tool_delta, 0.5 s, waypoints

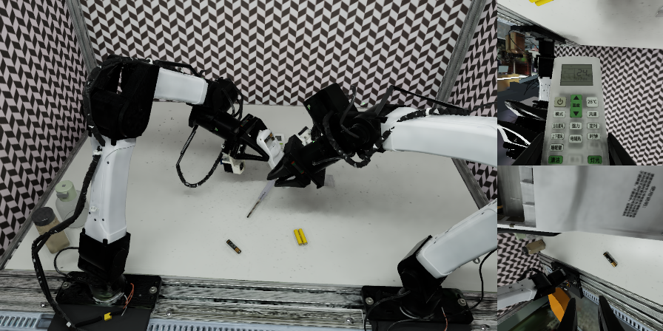R 57 534 571, -69 71 15, 69 71 -17, 17. L 48 538 669, 86 26 -44, 43 10 90, 53. Camera 707, 0 66 75, 100 0 0

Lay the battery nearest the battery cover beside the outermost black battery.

R570467472532511518499 L500500500500500500459
